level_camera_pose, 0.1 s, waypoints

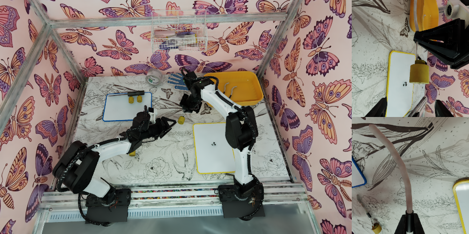R 40 855 548, -32 94 10, 88 33 -33, 8. L -29 833 448, 79 41 46, 43 -90 8, 58. Camera 974, -1 86 51, 100 1 0
R510714387468594510588533467008 L493708362579541546543410508058

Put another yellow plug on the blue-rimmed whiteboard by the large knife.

R510714387468594510589534469000 L495707363579539547541409506058
